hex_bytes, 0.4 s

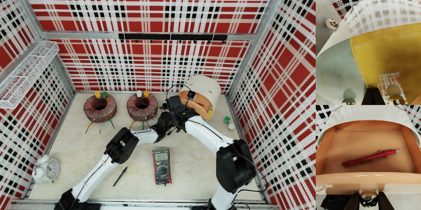R 168 675 554, 43 54 73, 86 -1 -50, 23. L 172 782 639, 73 0 69, 10 -99 -11, 0. Camera 887, 1 76 66, 100 -1 0

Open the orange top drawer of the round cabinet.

7B97FE775800800800FFF801805801800800800FFF
